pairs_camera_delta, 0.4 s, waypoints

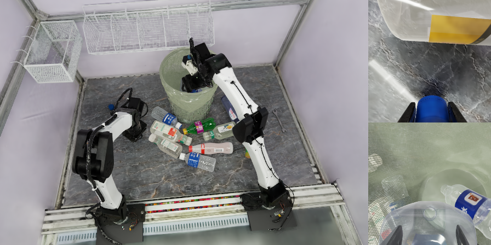R 22 -161 946, -42 20 88, 81 -34 47, 60. L -228 60 1016, -10 35 93, 56 -75 34, 32. Camera 940, -2 -49 -87

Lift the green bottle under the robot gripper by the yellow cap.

R: position x=+3 y=+13 z=+12 rotation rx=-2.6 ry=+1.9 rz=-1.5 grip=+24 | L: position x=-6 y=+15 z=+2 rotation rx=-2.6 ry=-2.1 rz=+1.7 grip=+24
